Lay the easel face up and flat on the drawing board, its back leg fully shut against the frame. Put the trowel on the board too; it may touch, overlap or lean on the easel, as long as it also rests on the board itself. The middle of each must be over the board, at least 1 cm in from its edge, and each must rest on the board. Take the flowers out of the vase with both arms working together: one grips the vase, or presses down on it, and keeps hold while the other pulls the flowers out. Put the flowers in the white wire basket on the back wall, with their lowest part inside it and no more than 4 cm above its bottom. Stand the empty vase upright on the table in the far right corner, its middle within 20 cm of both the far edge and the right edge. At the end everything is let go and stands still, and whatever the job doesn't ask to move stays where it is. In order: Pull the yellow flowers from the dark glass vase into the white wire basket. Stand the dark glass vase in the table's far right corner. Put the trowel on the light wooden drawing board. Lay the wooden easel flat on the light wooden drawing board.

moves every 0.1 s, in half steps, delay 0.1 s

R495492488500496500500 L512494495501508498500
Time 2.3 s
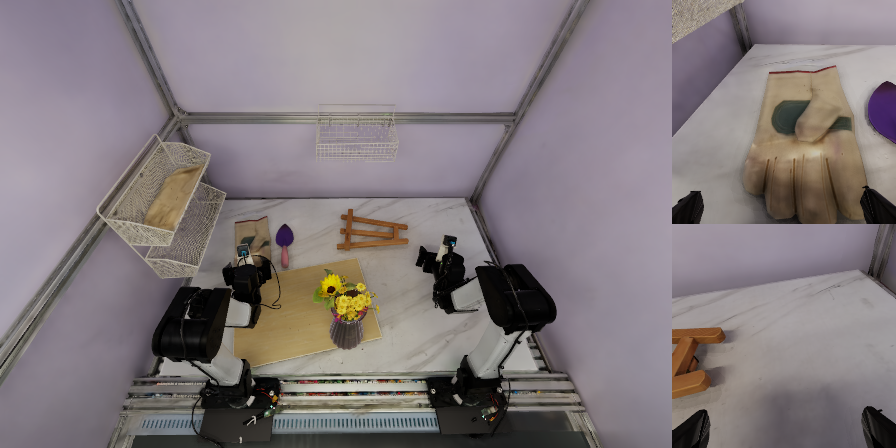C550 R590702390511533594599506486093 L425700376466535587594513531094

R490484477500490500500 L523490490501516498500
R478462448499480497500 L551476477503538495500
R468438429501470498500 L574458471506554494500
R456420404502458496500 L605446460507576490500
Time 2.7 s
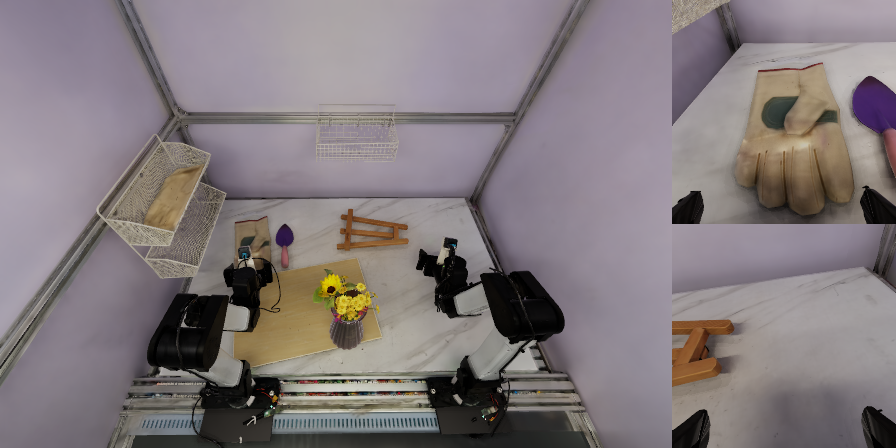C550 R588698384505533594600506493093 L431698373479534592598511519094

R448418389498450495500 L622444453504592488500
R442434374490444493500 L635454442501602489500
R437450367482440491500 L645464432497608489500
R426476366473438490500 L650482412494612490500
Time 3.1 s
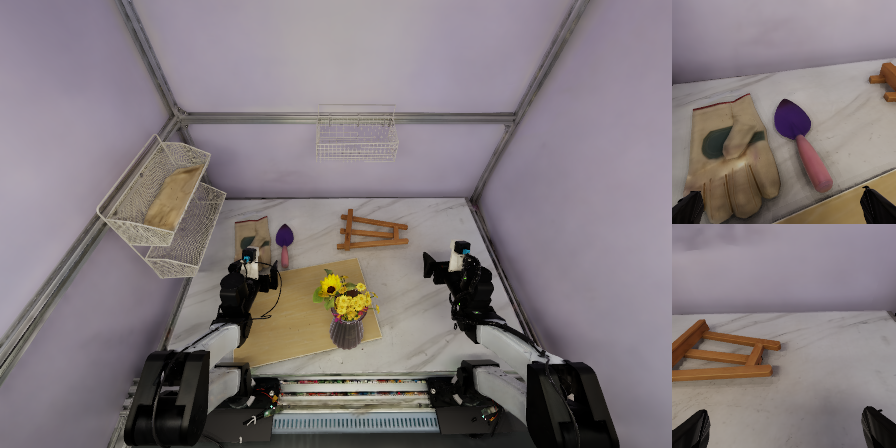C550 R581674367483521596599503517093 L447685366522527594597505476094

R416490368467438489500 L647486397494612490500
R400480377469440490500 L640484377498612487500
R390474383472444492500 L634484362502612488500
R376472387477446492500 L628484348503612486500
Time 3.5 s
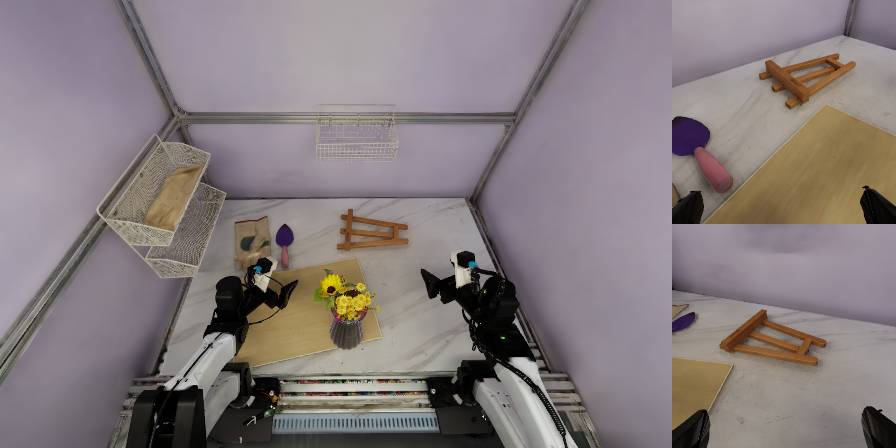C550 R567665348456527586589500545093 L467683351567526570572500430094

R379468395480454492500 L625488340504612484500
R388458407485464490500 L613492345503604486500
R400448420490474493500 L596494356503594486500
R407444433492482494500 L568494389504570488500
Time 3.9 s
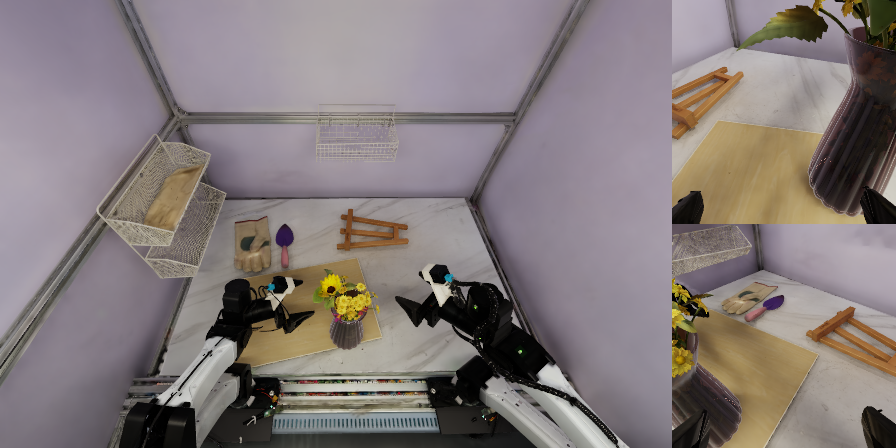C550 R543657328429534562566501575093 L486682330594519527527499404094

R409440441494484494500 L546496418503552490500
R419438453497488496500 L523496451501530494500
R426436461500490500500 L510494473503518495500
R448446475501496503500 L503492486505510496500
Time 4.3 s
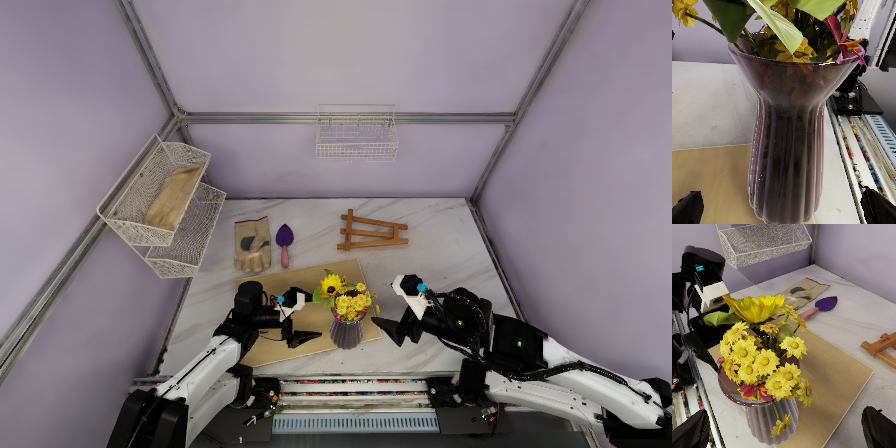C550 R526649316421539548552501585093 L491682321598517508508498400094

R464454483501498503500 L502494488504508497500
R486466497 L503494490504506497500
R497476501502506505500 L502494492502506496500
R505478503502506505500 L502494492
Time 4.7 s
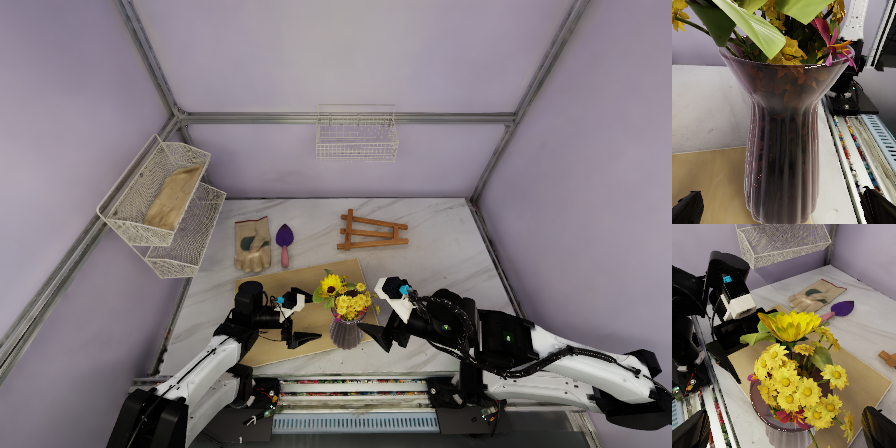C550 R520647314421541545550500587093 L491681321599516506506499400094

R505478503502504505500 L501496494
R505480503502504505500
R504478502502504505500
R504480502502504505500
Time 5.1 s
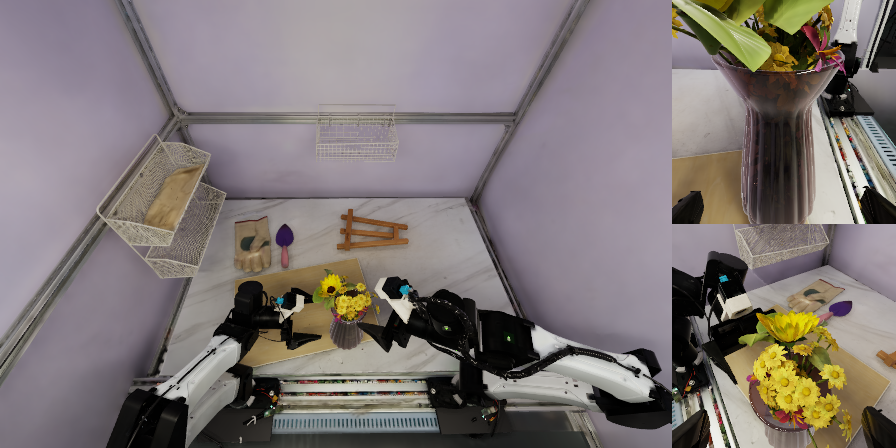C550 R520647314421541546551500586093 L492681320599515504505499400094

R502484501
R502492501
hold
hold
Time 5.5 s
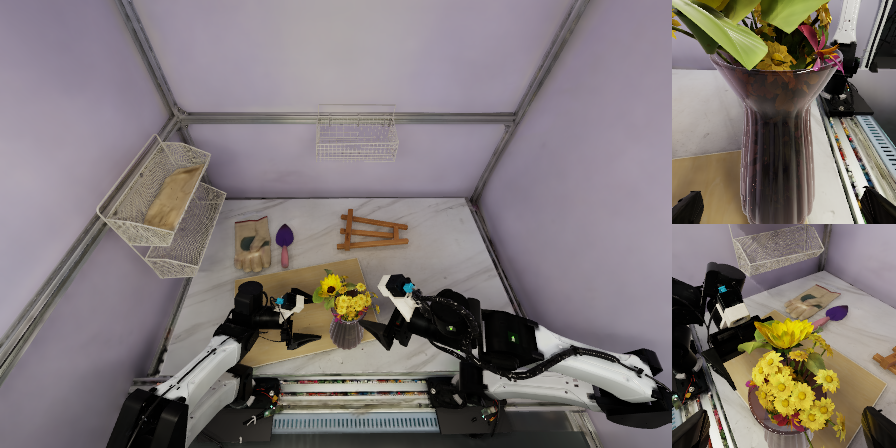C550 R521644314421539548552500585093 L492681320599515504504499400094

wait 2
R495506502 L504502502
R490510506497498501500 L507502504500502500500
R481522515497496501500 L518506509499506497500
R471534521496492503500 L524508515500508496500
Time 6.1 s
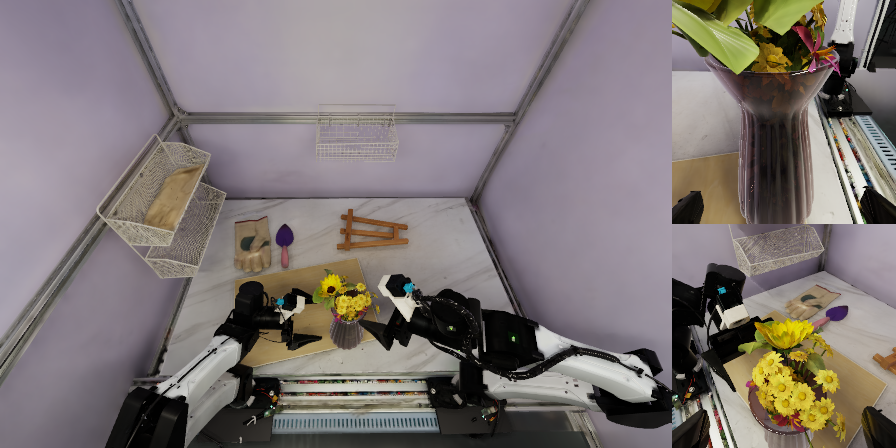C550 R521644314421538547551501586093 L493681320599514502502499400094

R461546527496492503500 L535506516502512492500
R450562526497490501500 L536502517505514491500
R447558519499488502500 L540494514508514489500
R449550519503490504500 L540488514510514485500
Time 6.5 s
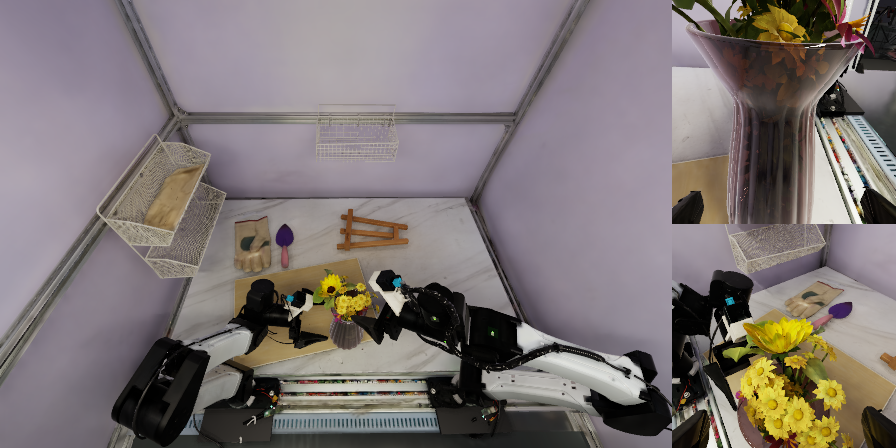C550 R515653319421542545551503586093 L498686320599513494494494400094

R459534517503492506500 L540482514512514486500
R465522515505494507500 L539478516513514484500
R476516512503496506500 L536474517515514485500
R482516509504496505500 L535480514512512486500
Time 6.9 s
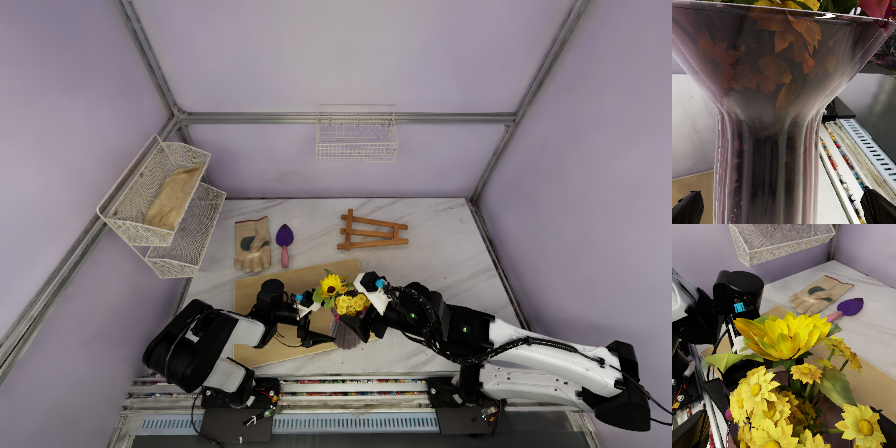C550 R509657321420540544550504587093 L504687320599508485485494401094

R490516506 L530482511508510489500
R494516506 L527486510507508490500
R497518505 L521486511506506492500
R498518504 L517488511506504492500
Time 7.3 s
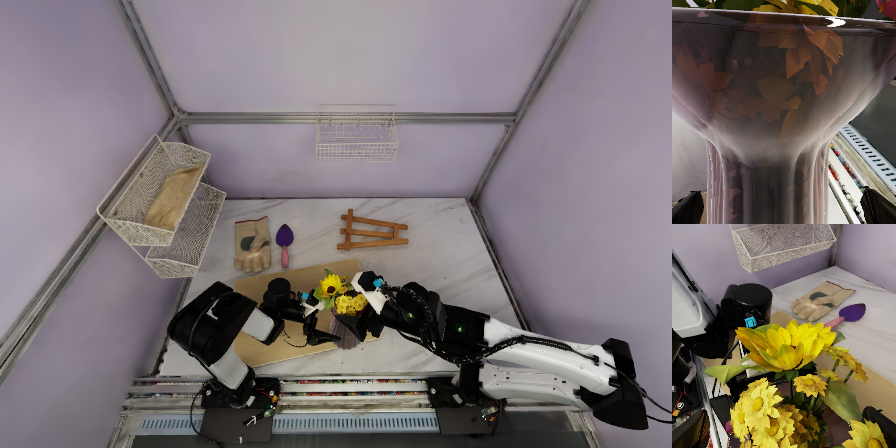C550 R508656322419538544549505587093 L508687320598505479480497402094

R498520504 L511490513505502496500
R498522504 L507492513
R499518502 L507492513
R499510502 L505494512
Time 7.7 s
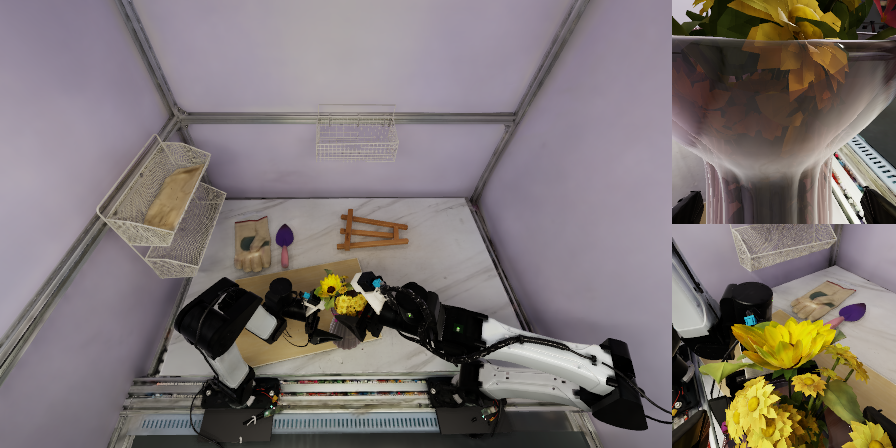C550 R508659322419539544549504587093 L509686320597504478478498402094

L505494512
L504496509
L503500506
L500502504
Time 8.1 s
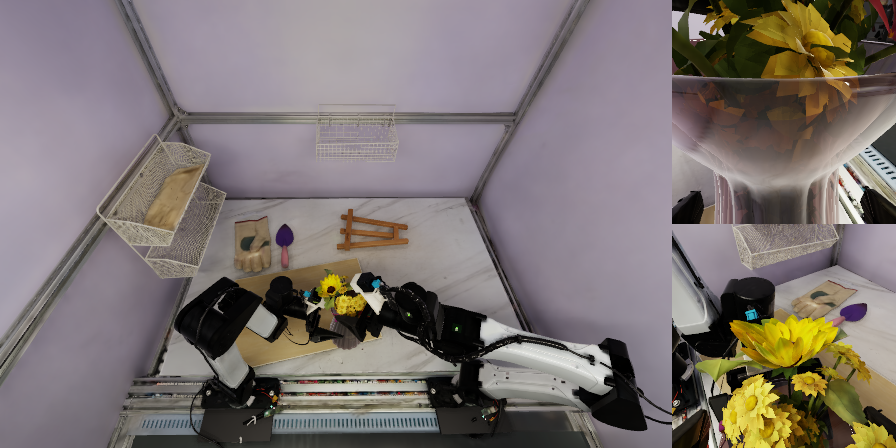C550 R508659322418538543548503588093 L509685321598503478478500402094

L501502503
L501504503
L501504503
hold
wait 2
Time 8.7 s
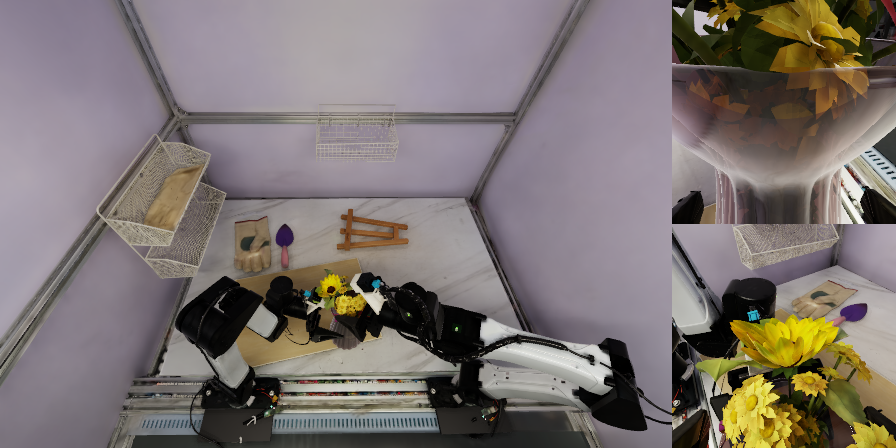C550 R508659322418538543548503588093 L509686321597503478478499402094

hold
R500502500499500497494 L499500502500498500494
R500502500499500497494 L500500500500500500494
R501502498498500499488 L500500500500500500488
R501500498500500500488 L500500500500500500488
R501498498500500500488 L500500500500500500488
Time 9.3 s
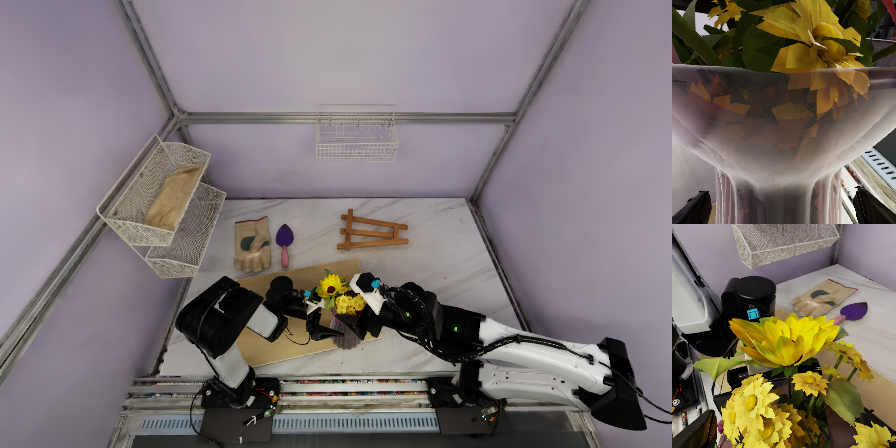C550 R508659322419539543548503588078 L509686321597503478478499402079

R501498498500500500488 L500500500500500500488
R501498498500500500488 L500500500500500500488
R501498498500500500488 L499500497500502500488
R501498498500500500494 L499500497500502500494
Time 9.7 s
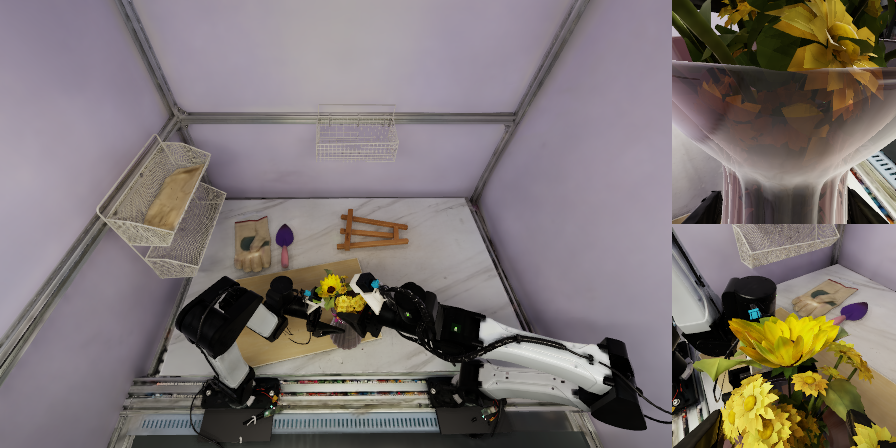C550 R508659322418539543548503588073 L509686322598503479479499402070

R501498498500500500494 L499500497500502500494
R501498498500500500494 L499500497500502500494
R501498498500500500504 L499500497500502500504
hold
R502500501
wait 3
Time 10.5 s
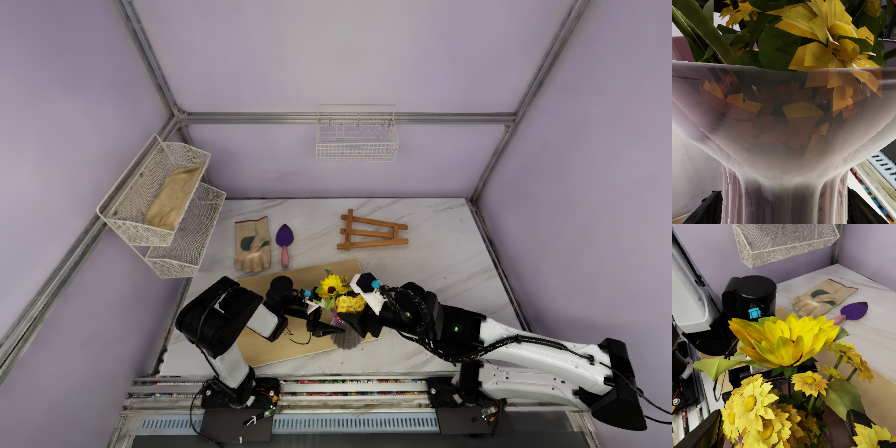C550 R508659322419539543548503588073 L509686322598503479479499402070

hold
R500492500
R500486500
R501466498
R503444499503500504500
R503412499505500507500
R505386498506500510500
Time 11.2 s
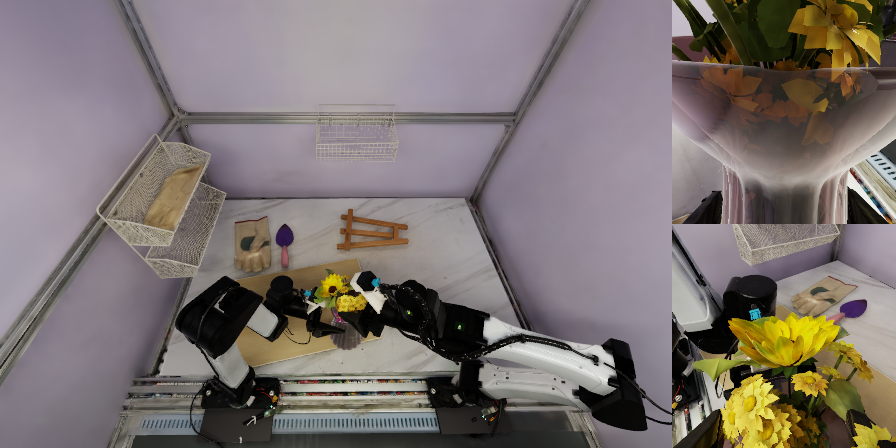C550 R509655322419541543548503588074 L509686322598503478478499402070

R508368497507500513500
R512364495508500511500
R516366491507500508500
R519370490506502506500
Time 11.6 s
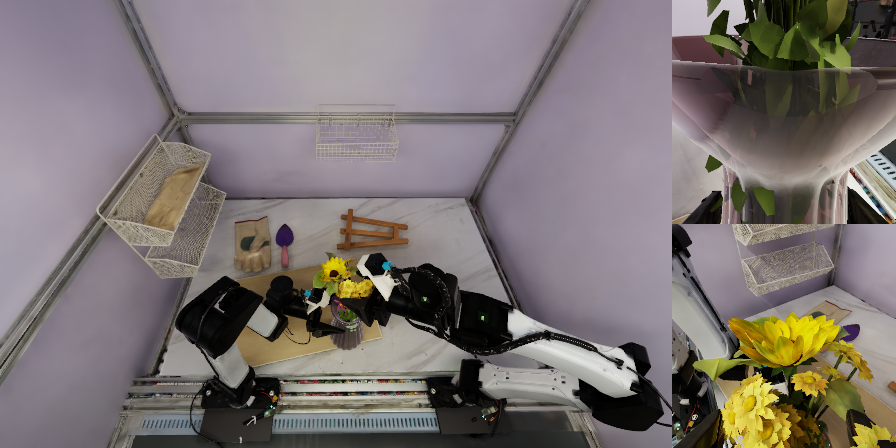C550 R510633321417533544548504588074 L509686322598503478478499402070

R518376487507502504500
R518386487506502501500
R524398492504506500500
R530404500504510500500
